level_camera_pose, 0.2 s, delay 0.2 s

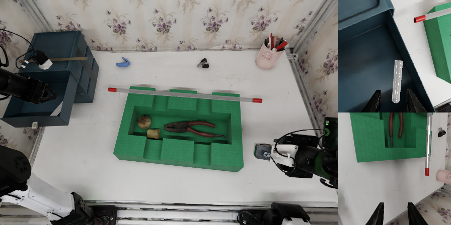R 276 544 172, -19 84 51, 14 -49 86, 32. L -410 524 351, 23 93 30, 91 -10 -39, 32. Camera 748, -4 88 47, 100 4 0
R569636293481584551514451586032 L397631338523593530591490461032

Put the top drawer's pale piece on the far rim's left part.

L400636337528592527588486455032
